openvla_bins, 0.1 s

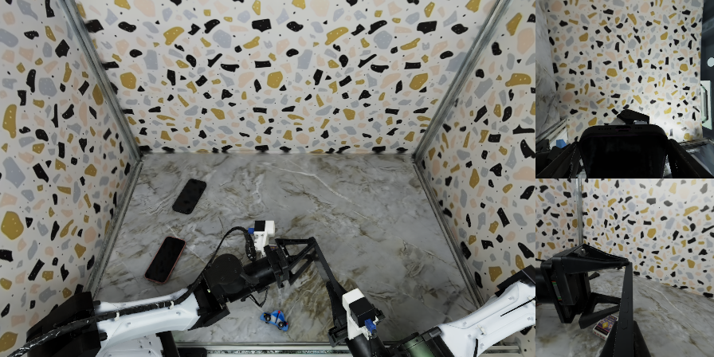R 131 217 591, -38 -72 58, 92 -36 16, 9. L 88 162 653, 92 -37 16, -10 -59 -80, 74. Camera 889, 1 -65 -76

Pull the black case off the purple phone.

128 128 128 128 128 128 0 128 128 128 128 128 128 175
